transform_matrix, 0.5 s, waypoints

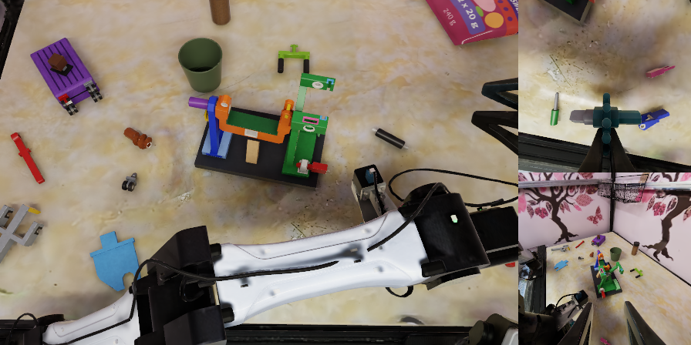R 249 -230 325, 44 85 -30, 89 -46 0, 38. L 150 -152 89, 26 2 -97, 26 -96 5, 8. Camera -2 12 712, 41 1 -91, 1 -100 -1
right matrix: 0.137 0.886 0.443 0.249 0.266 -0.463 0.845 -0.230 0.954 0.002 -0.299 0.325; gripper: 0.038
left matrix: 0.929 0.263 0.260 0.150 0.267 -0.963 0.023 -0.152 0.256 0.048 -0.965 0.089; gripper: 0.008

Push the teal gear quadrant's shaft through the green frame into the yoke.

right matrix: 0.139 0.889 0.436 0.248 0.264 -0.457 0.849 -0.230 0.955 -0.003 -0.298 0.325
left matrix: 0.934 0.260 0.247 0.148 0.251 -0.966 0.066 -0.144 0.256 0.000 -0.967 0.082; gripper: 0.000
